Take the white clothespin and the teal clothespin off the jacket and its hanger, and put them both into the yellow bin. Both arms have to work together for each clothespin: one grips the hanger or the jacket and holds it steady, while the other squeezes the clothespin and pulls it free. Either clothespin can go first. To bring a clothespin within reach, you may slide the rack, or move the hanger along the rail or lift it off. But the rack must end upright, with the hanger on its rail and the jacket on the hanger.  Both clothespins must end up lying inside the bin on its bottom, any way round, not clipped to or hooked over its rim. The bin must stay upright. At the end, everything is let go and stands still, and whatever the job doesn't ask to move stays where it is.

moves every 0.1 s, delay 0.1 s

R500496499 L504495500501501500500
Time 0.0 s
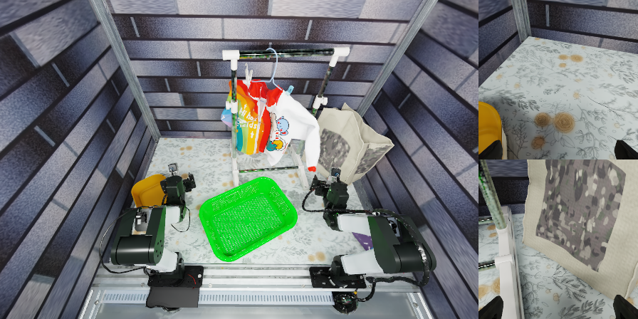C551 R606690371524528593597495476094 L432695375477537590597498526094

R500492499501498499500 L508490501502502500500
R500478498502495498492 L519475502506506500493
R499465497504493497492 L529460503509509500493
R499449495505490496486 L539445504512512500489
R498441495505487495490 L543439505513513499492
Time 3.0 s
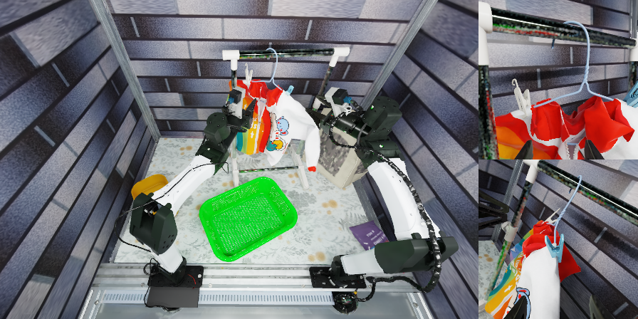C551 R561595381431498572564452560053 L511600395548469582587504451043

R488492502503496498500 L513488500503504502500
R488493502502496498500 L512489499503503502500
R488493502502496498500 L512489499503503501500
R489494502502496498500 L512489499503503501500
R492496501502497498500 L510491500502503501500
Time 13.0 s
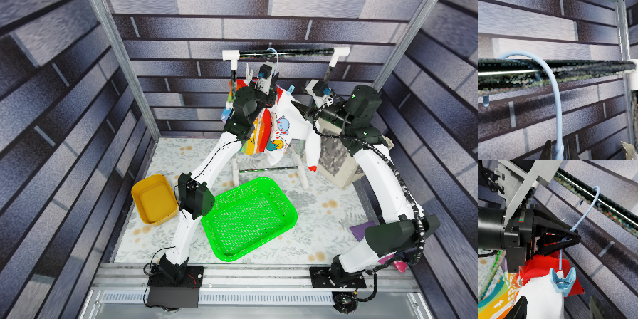C551 R551593389429498571560446559053 L535587412553460575584511447012

R496500505 L500498498
R493500510501499499500 L500498498
R491499514 L500498498
R488501517 L500498498
R488505517 L500498498
R490507516 L500498498
R492506515499500499500 L500498498
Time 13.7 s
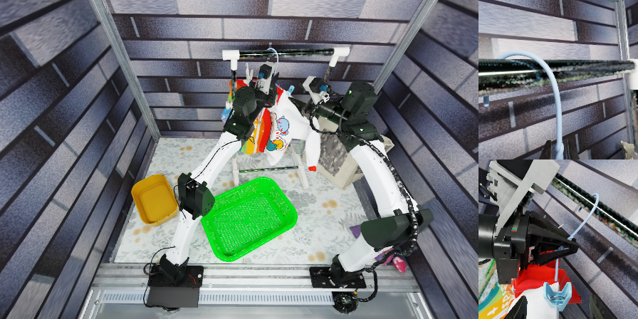C551 R548591392428496570559444558053 L535587412553460575584512446012

R493506512 L499498499
R493507512 L499498499
R492507513 L499498499
R492506513 L500498499
R493507511
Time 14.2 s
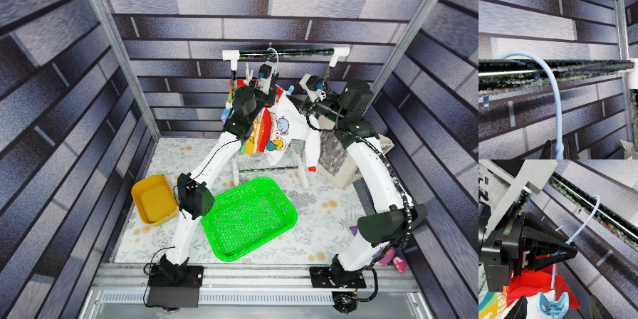C551 R546591395428495570559443557053 L535587412554461575583512446012

R495509508497499499500 L499498500
R496509507497499499500 L499498500
R496509507497499499500 L499498500
R496509507497499499500 L499498500
R496509507497499499500 L499498500
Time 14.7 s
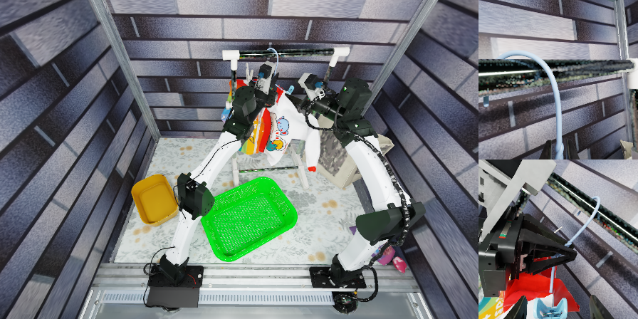C551 R546591395428495570559443557053 L535587412554461575583512446012

R496509507497499499500 L500498499
R496509507497499499500 L500498499
R496509507497499499500 L499498499
R496510507497499499500 L499498500
R496510507497499499500 L499498500
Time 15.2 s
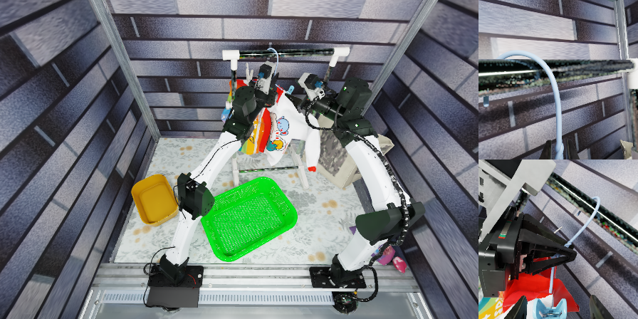C551 R546590395428496570559442557053 L535587412554461575583512446012

R496510506497499499500 L500498500
R496510506497499499500 L500498500
R496510507497499499500 L500498499
R496510506497499499500 L499498500
R496510506497499499500 L499498500
R496510507496499500500 L499498500
R496510507496499500500 L499498499
R496510506497499499500 L499498500
R496510506497499499500 L499498500
R496510506497499499500 L499498499
R496510506496499500500 L500498499
R496510506496499500500
R497509506497499500500 L499498500
R497507505 L499498500
R497506504 L499498500
R496508506 L499498500
R495510507 L499498500
R495510507 L500498499
R495509507 L500498499
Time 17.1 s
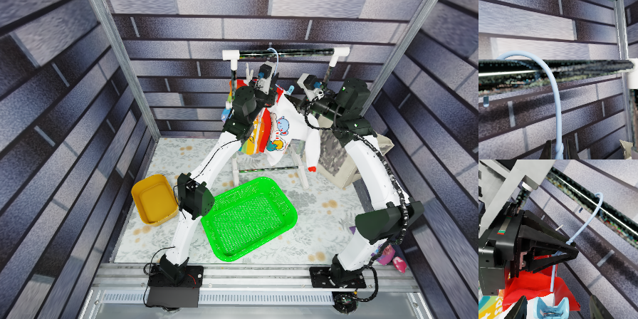C551 R546592396428497570558443557053 L535587412554461575583512446012

R495509506 L499498500
R495508506 L499498500
R496508505 L499498500
R496508506 L500498499
R496508506 L499498500
R496508506 L499498500
R496508506 L499498500
R496508506 L499498500
R496507505 L499498500
R497504503
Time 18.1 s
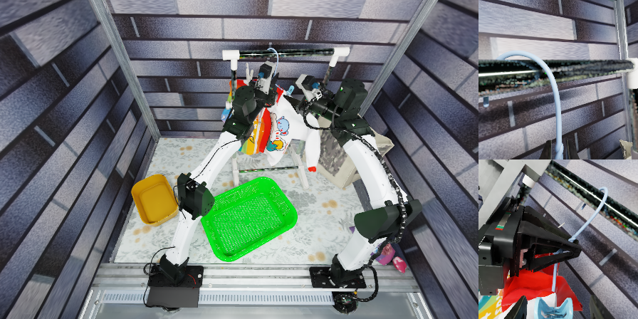C551 R545593397428498569558443558053 L535587412554461575583512446012

hold
hold
R500498499 L499498500
L499498500
L499498500
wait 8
R501497497500500500491
R502495496500500500491
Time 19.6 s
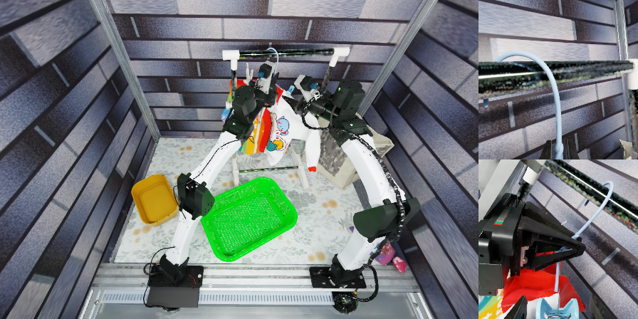C551 R544594398428498569558444559051 L535587412554461575583512446012

R502495496500500500488
R502495496500501500492
R502495496500501500495
R502495496
R501495496
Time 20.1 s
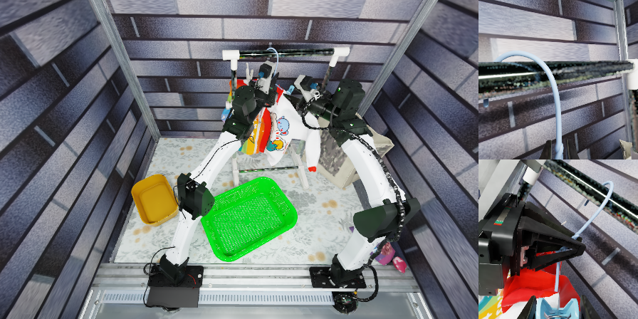C551 R544594398428498569558444559037 L534586412554461574583512446012

R502495496
R502495496500500500464
R502495496500500500464
R502495496500500500485
R502495496500500500485
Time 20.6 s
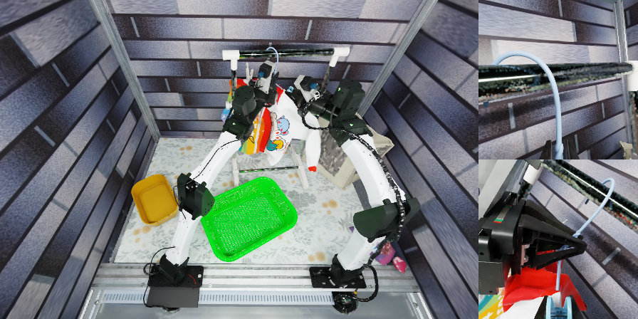C551 R544594398428498569558444559016 L534586412554460574583512446012

R502495496501500500485
R502495496
R502496497
R502494495
R502492492
R503487486
R504481479
R514480469
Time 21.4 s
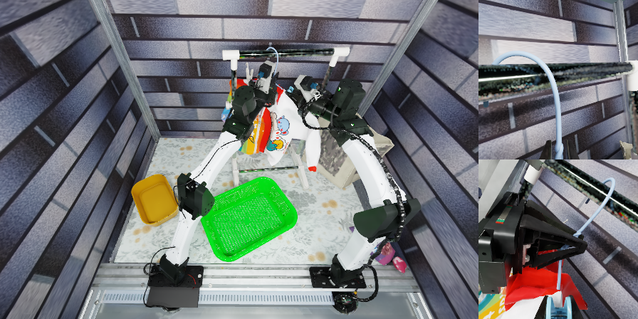C551 R545594397428499569558444560016 L534586412554460574583512446012

R523481462
R521488468
R520496474497501503490
R516507480491501507490
R509514487485502511490
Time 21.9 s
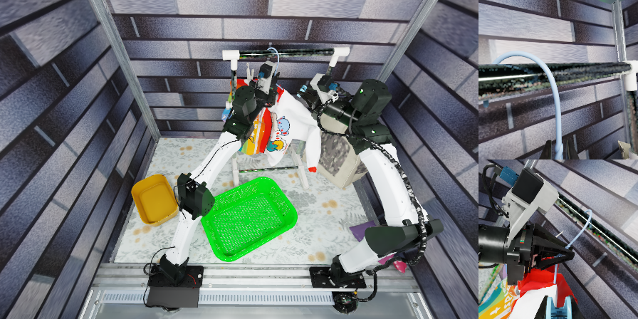C551 R551586384428496569559444558016 L535586412555460574583512445012

R504511489483502515490
R499505490482503517490
R498505490481504519490
R496504490481504519490 L500500500499500500506
R497506490480505519490
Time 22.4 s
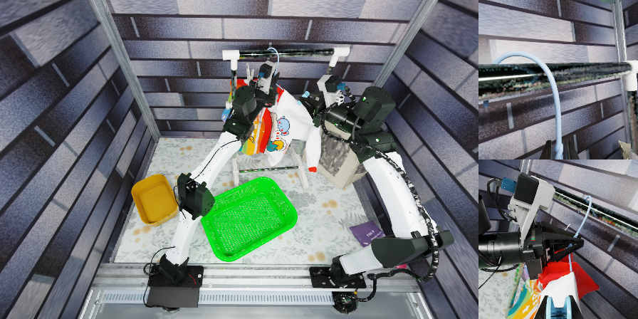C551 R550589378430497571569471567016 L535586412554460574583512445012

R499506491480505519490 L500501500499500500514
R499508492480505519490 L501502501
R499509492479505519490 L501503501
R498509492479505519490 L502507502498500501493
R498509492479506519490 L503512505497500502500
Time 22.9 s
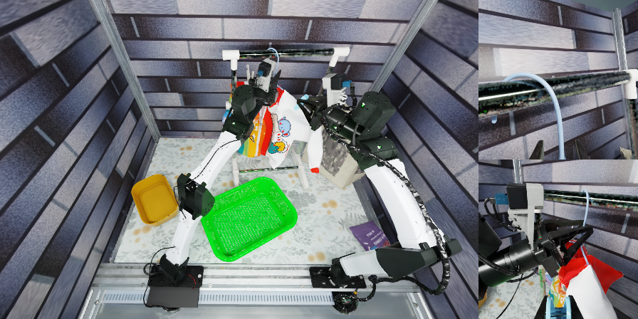C551 R548588374432498574574503568016 L534583410553456573583512446022

R498509492480506519490 L503515506496500503504
R498513494481506520490 L504516506495500503518
R499515497481507520490 L505517506495500504514
R498517499482507521490 L503514504495500503506
R498514500484508521490 L501510502495500503500
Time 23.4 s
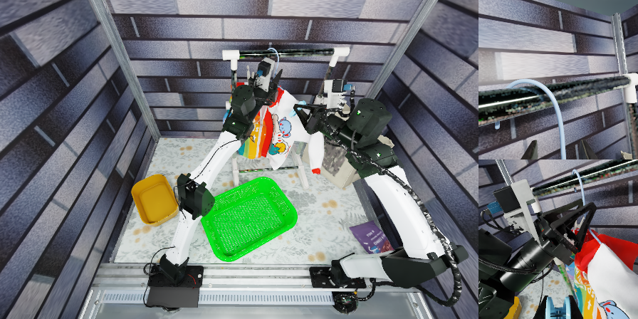C551 R546592370436501577572533561016 L534582410553455572583512446035

R498512499485508521490 L497501496497500502500
R499508498487508521490 L492491489498500501500
R501503499491508518490 L488480481500500500500
R503501499494507515490 L483468474502500499500
R504497501497505510490 L485474468501503503500
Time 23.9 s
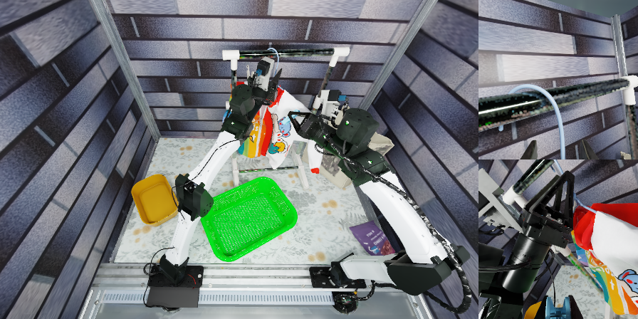C551 R543598369441504580565562545016 L532577407552453571584512446036

R504497501500504506490 L490488467499507508500
R503496501502503503490 L499511469496511515500
R503496501502502502490 L507526471494514520500
R502497500503502501490 L509540473492516522500
R502497500503501501490 L508548473490517523500
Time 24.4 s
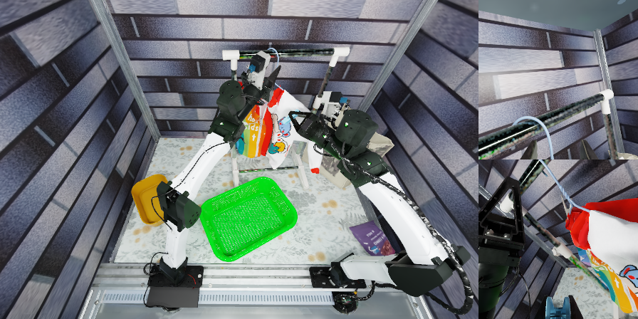C551 R543598369443503582563566541016 L529573393564458564576520438036

R502497500503501500490 L506552469490517523500
R502498500 L503550465490518521500
R502498500 L502541470491515517500
R502498500 L500539468492515515500
R502498500 L499543467491515515500
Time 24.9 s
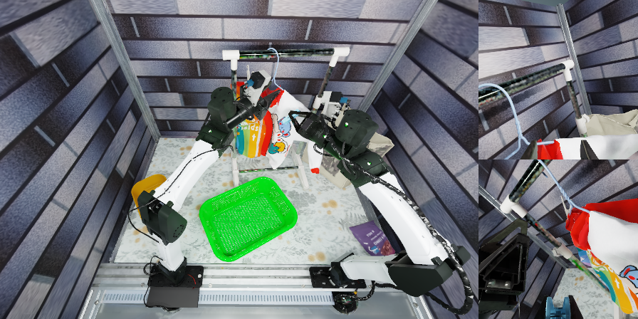C551 R543598369443503582563566541016 L530584383581475553559529425036

R502498500 L498545469490513514500
R502499500 L496541469491513513500
R502498500 L495537471491512511500
R501498500 L495536474492511510500
L495533477492509509500
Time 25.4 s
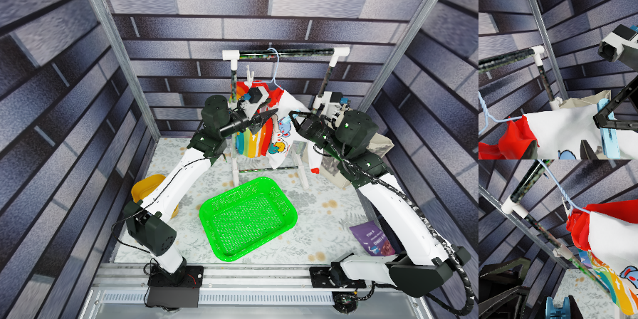C551 R544597369443502582562566542016 L529593373589486544546531417036

L496531480492508508500
L496527484492506508500
L496525486493505507500
L496525488493505507500
L495526488493504506500
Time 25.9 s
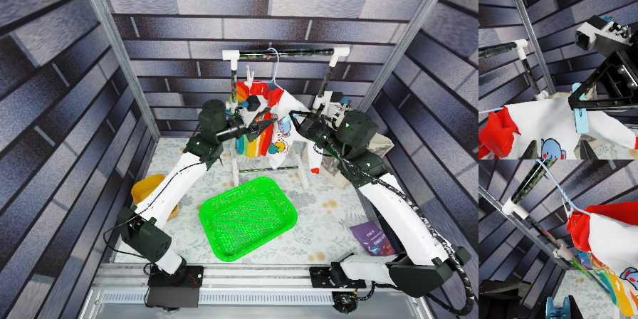C551 R544597369443501582563565542016 L528597367593491537538531413036

L495525488493504506500
L495524488493504506500
L496521489493504505500
L496519491493503505500
L496519493493502505500
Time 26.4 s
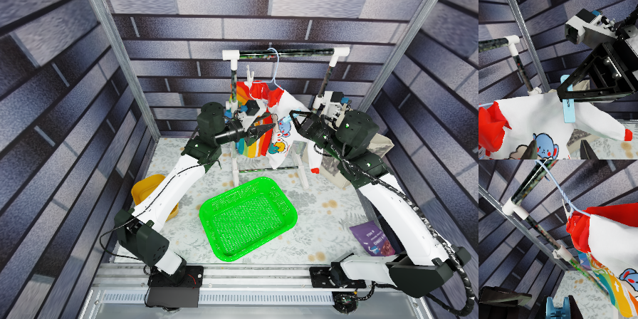C551 R544597369443501582563565543016 L528599365594493534535531411036

L496519495494502505500
L496518495494501504500
L496517495494501504500
L496517495494501504500
L496516495494501504500
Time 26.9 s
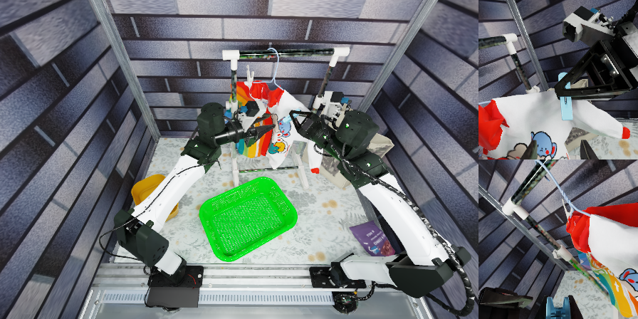C551 R544597369443501582563565543016 L528600365594494534534530411036

L496516495494501504500
L496516495494501504500
L496516495494501504500
L496516495494501504500
L497514496495501503500
L499511498496501502500
L500507499
L500505500
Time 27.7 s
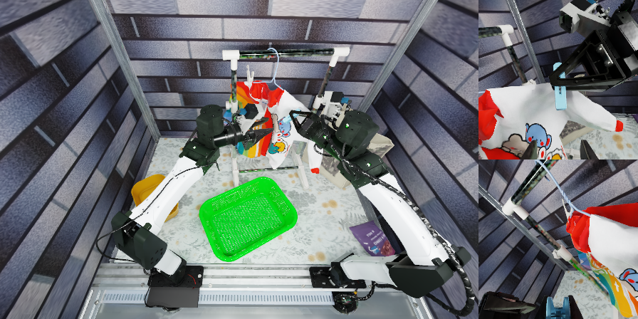C551 R544597369443501582563565543016 L527603364594498533533527410036

L500504500
L500503500
L500503500
L500503500
L500503500
L500503500
L500503500
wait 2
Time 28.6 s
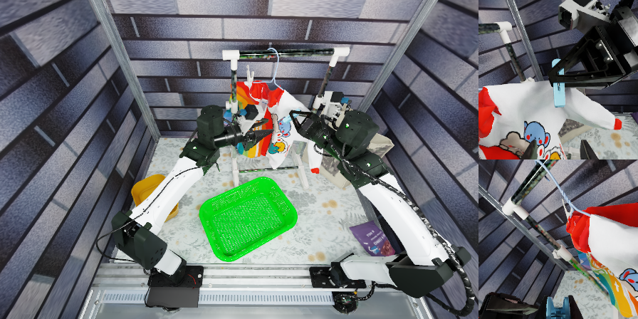C551 R544597369443501582563565543016 L527604364594499533532527409036

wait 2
L508498502
L515496504499499499500
L525495507498498499500
L531494510498498498500
L532496512496497498500
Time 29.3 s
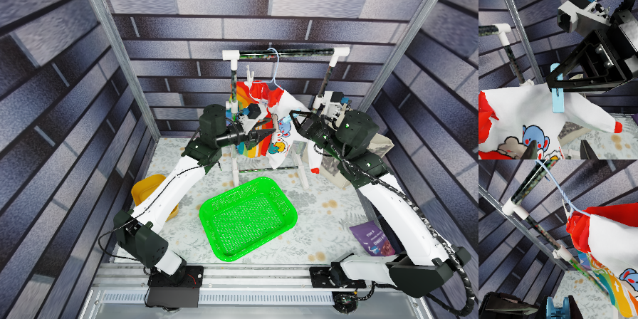C551 R544597369443501582563565543016 L530603364594498533532527409036

L527499513496497499500
L521498512496497499500
L518498510497497499500
L516499509498497499500
L516500508
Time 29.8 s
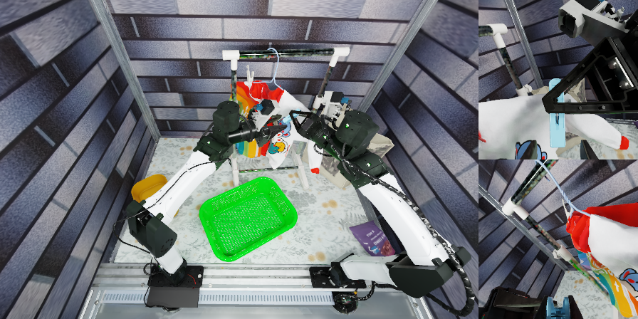C551 R544597369443501582563565543016 L538602366594498534533525409036

L516501508
L516501508
L516500508
L513500507
L510500505
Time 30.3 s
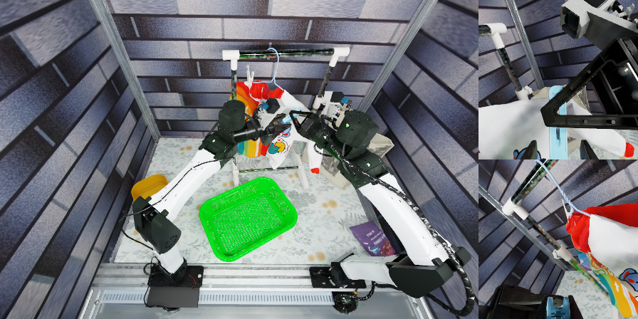C551 R544597369443501582563565543016 L541602368594498535534525409036

L508501504
L508501504
L508500504
L508500504
L508500504
L508501504
L508501504
L507502503
L506500502
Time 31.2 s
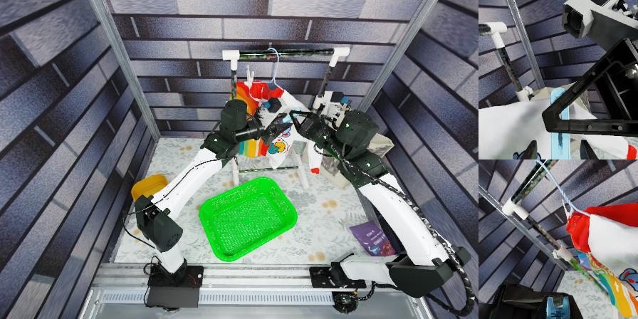C551 R544597369443501582563565543016 L542602369594499535535524409036

L505500502
L505500502
L505500502
L505500502
L505500502
L505500501
L503500501
hold
L500498501
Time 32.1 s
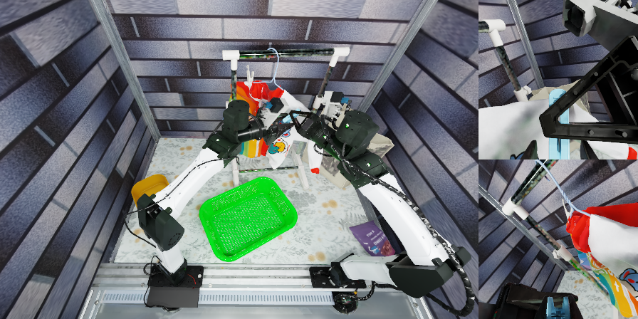C551 R544597369443501582563565543016 L543603369593499536535523409036

L500498500
L500498500
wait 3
L500498500500500500464
L500499500500500500464
L500499500500500500486
L500500501500500500489
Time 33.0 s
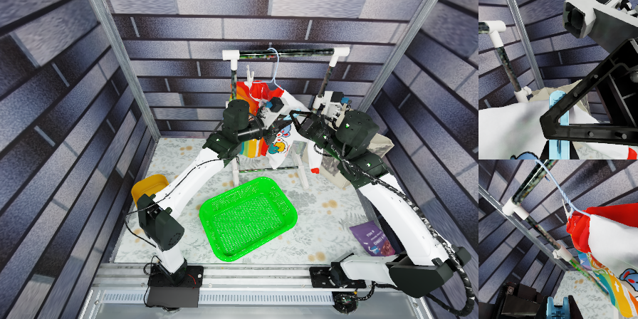C551 R544597369443501582563565543016 L544602369593499536535523409012

L500500501500500500489
L500500501500500500489
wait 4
R500501500500500500525
R500501500500500500525
R500501500500500500520
hold
hold
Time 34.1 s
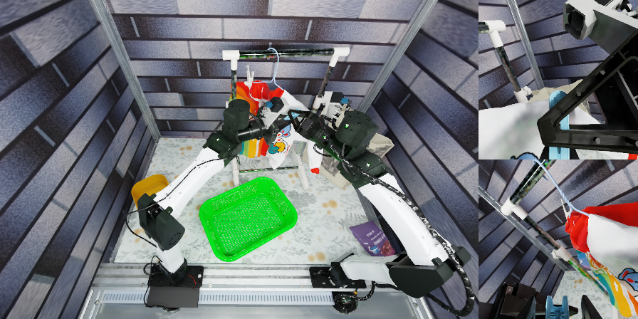C551 R544597369444501583563565542039 L544603369593499535535523409012

hold
L495501499
R500498499 L491503498
R501498500 L479510494
R501498500 L467515491
R501498500 L469505490
L467497492502498498490
L466498495502496499490
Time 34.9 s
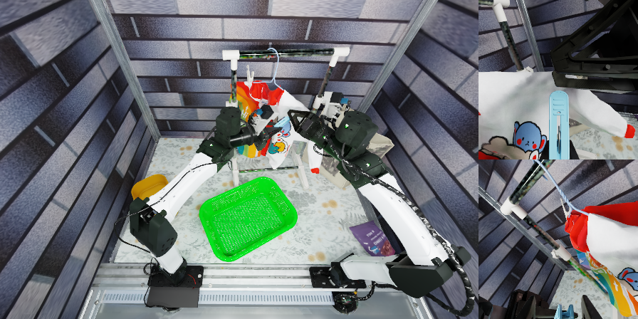C551 R544598369444502583563565542039 L536610370592503538537520409012

R500498499 L460510499499494501490
R500498499 L468508500499495501490
R500497501501501500500 L470511502498494502490
R500496502502502499500 L470514504496493504490
R499495504503502498500 L463521508494490505490
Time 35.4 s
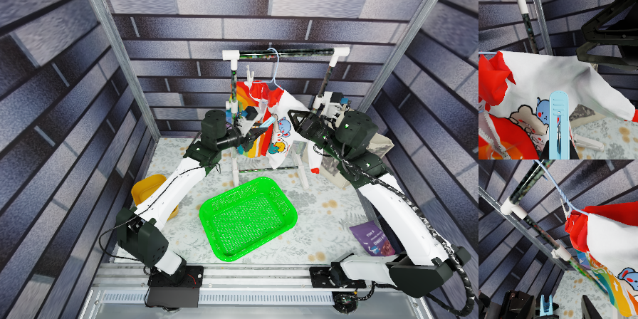C551 R544598369444502583563565542039 L524613371589505546544519412012

R499495503503502498500 L471516505496492505490
R499492508506504496500 L470519504495492505490
R498490512509505495500 L468522504494491506490
R497487516512507493500 L460527507493488507490
R498488514510506495500 L469520503495491506490
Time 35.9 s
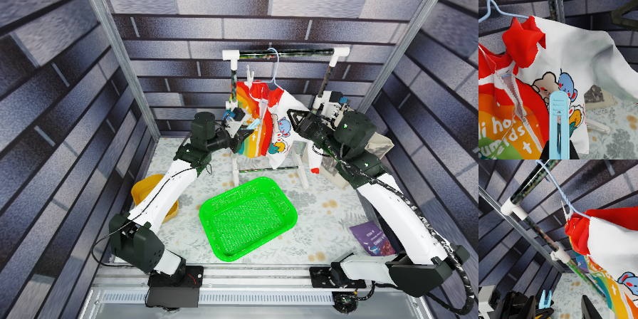C551 R543597370445500584566561543039 L512620376582513555553514417012

R498486514511507494500 L470520501495491506490
R499482515513508493500 L467523500495491506490
R497480518515509492500 L459528501493489507490
R498484515512507494500 L469521499495492506490
R499485515512508493500 L470520499495492506490
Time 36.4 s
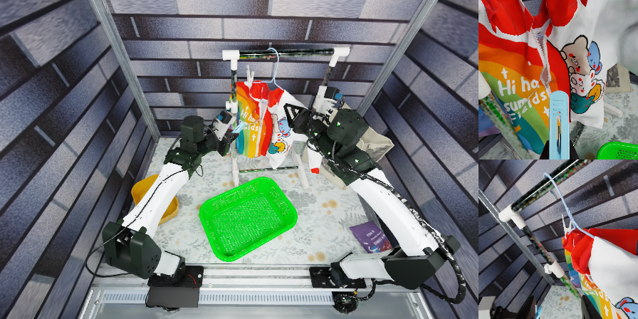C551 R542594375450494587573551546039 L499628379573523564564510424012

R499483516513509493500 L468523498494491507490
R498480518514509492500 L459528499493489507490
R497481519515510491500 L456530498492488508490
R497482519515510491500 L457531496491488508490
R497481518516510491500 L459530495491489507490
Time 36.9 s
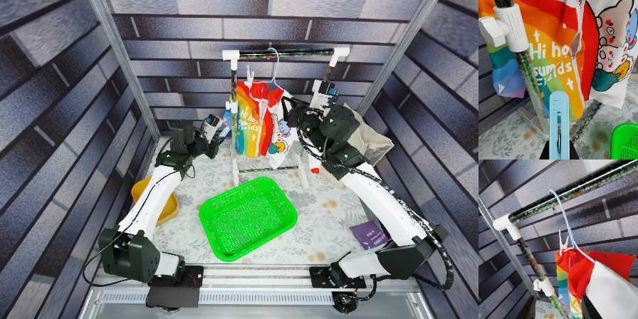C551 R540591380457486589581537545039 L486636381561534571574507433012

R498480518516510491500 L459530494490489507490
R498480518516511491500 L458530493490489507490
R498480518516511491500 L459530492490489507490
R497480517516510491495 L459530490490489507490
R497481518515510490495 L459530489489489507490
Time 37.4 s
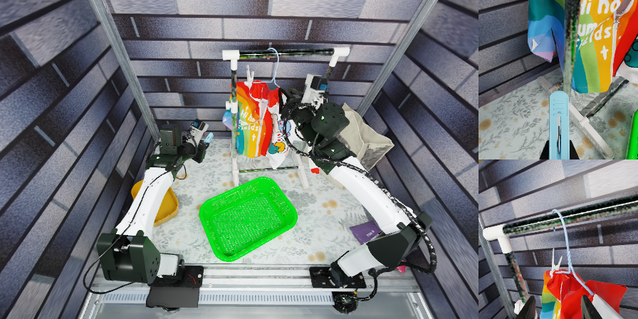C551 R539587387463475590589520542038 L470645381547546575584504446012

R497483517515510491500 L460528489489490507490
R498485514512509492500 L460528488489490506490
R499488511510508494500 L460529487488490506490
R499490509508506495500 L462530487487490505490
R499492506506505497500 L462532486486490505490
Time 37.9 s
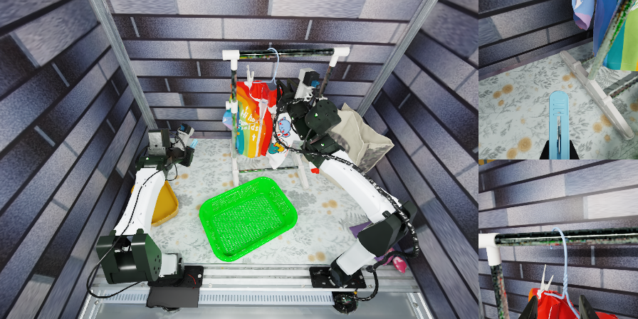C551 R537582392468464588593505536035 L452654379530559575592503461012

R499495505503503498500 L461533487485490505490
R499498505502503499500 L462532487486491505490
R499499505 L461530486486491504490
R499500506 L461526485486491504490
R498502506 L464523485487492503490
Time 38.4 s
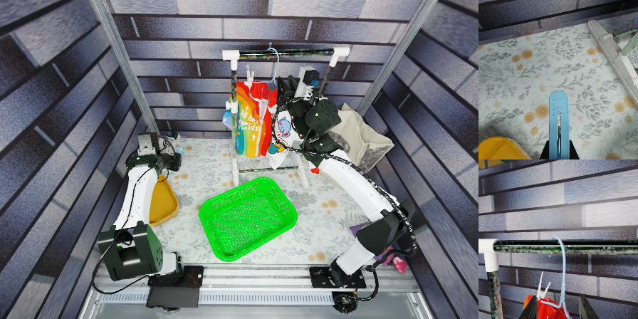C551 R538580392469461587594503534035 L438663376518570569597501474012

R497502506 L464521485487492503490
R497503506 L463520484486491503490
R497503506 L465519484487492503490
R497503506 L464520481486492502490
R497503506 L464521478485492501490
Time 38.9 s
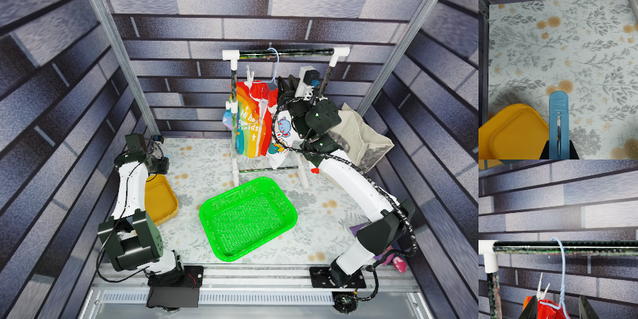C551 R538580392470461587594503534035 L422671372507580559599500489012

R497503507 L466519478485492501490
R497503506 L467519476485492501490
R499502503 L467520474484493500490
L468519474485493499490
L474525478487495499490
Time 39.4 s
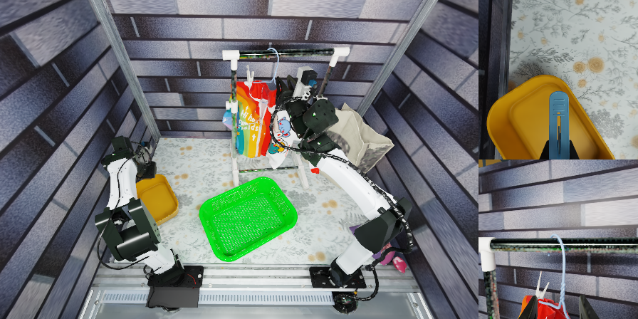C551 R537581393470462587594503533035 L407677366499589546600499503012

L483528482490497499490
L489529486492499499490
L492529488493500499490
L493527490494500499490
L495521492495501500490
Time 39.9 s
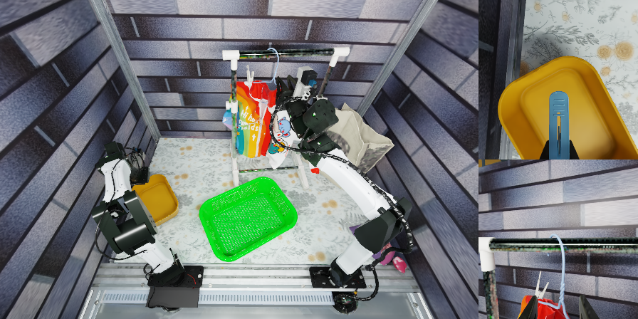C551 R537581393471462588594503533035 L400685362498593537600499510012

L497518493497501500490
L498517493497501500490
L499518493497501499490
L499518494497502499490
L500518494497502499490
